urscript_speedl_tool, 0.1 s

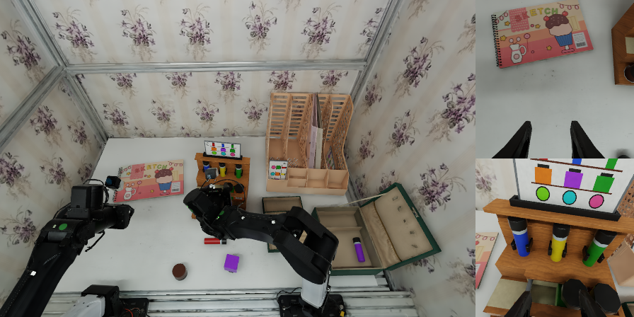R -70 719 482, 6 36 93, 99 -12 -2, 45. L -364 696 373, 5 77 63, 100 -1 -7, 39. Camera 873, 0 76 65, 100 0 0

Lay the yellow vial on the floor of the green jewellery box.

speedl(in_tool([-0.023, -0.002, 0.091, -0.06, -0.04, -0.06]), a=5) # right
rq_move(126) # right
speedl(in_tool([0.000, 0.000, 0.000, 0.00, 0.00, 0.00]), a=5) # left
rq_move(143) # left
